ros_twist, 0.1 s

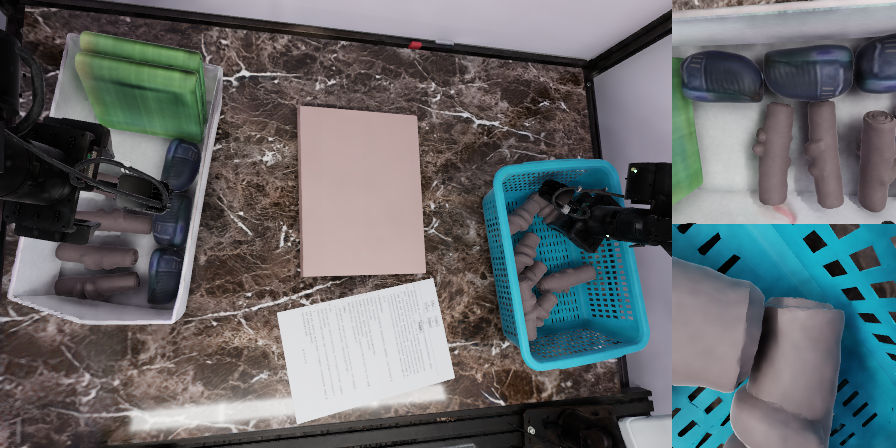R 401 -409 29, 23 3 -97, 80 -57 17, 40. L 401 379 181, 9 -19 -98, -98 17 -12, 80. Camera 289 202 702, 13 -22 -97, -2 -98 22

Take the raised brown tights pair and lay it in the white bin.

right_twist: {linear: {x: -0.010, y: 0.019, z: 0.036}, angular: {x: 0.02, y: 0.06, z: -0.01}}
right_gripper: {position: 0.000}
left_twist: {linear: {x: -0.034, y: -0.127, z: 0.033}, angular: {x: -0.15, y: -0.41, z: -0.26}}
left_gripper: {position: 0.080}
